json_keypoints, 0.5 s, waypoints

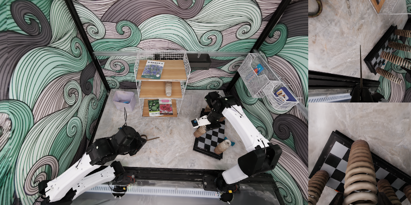R 275 -207 203, 1 8 -100, 96 27 3, 43. L 141 147 245, 47 -52 -72, 48 -53 70, 3. Camera -101 60 897, 61 7 -79, 8 -100 -2
{"right": {"points": [273.3, -216.0, 323.1, 244.4, -215.1, 202.5, 304.6, -198.1, 204.4]}, "left": {"points": [84.4, 208.7, 330.4, 146.3, 140.6, 252.5, 135.3, 152.7, 236.6]}}

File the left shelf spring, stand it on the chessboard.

{"right": {"points": [286.5, -235.7, 313.3, 276.6, -262.0, 194.8, 314.1, -243.8, 194.9]}, "left": {"points": [85.2, 208.1, 331.7, 145.7, 139.5, 253.4, 136.2, 150.1, 239.3]}}
